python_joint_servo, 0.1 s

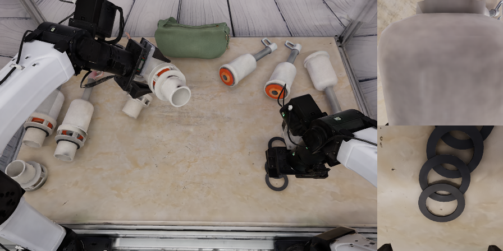R joints 19 75 50 -64 0 19, 194 -240 88, 1 1 -100, 0 -100 -1, 78. L joints -17 101 93 -49 34 -71, 392 88 230, 27 -67 -69, 58 -46 67, 71. Camera 5 1 695, 47 2 -88, 1 -100 -1
right.servo_j([0.330, 1.310, 0.870, -1.120, 0.007, 0.328])
right.gripper.move(0.078)
left.servo_j([-0.291, 1.762, 1.615, -0.848, 0.601, -1.245])
left.gripper.move(0.071)

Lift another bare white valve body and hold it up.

right.servo_j([0.327, 1.325, 0.873, -1.139, 0.008, 0.324])
left.gripper.move(0.054)
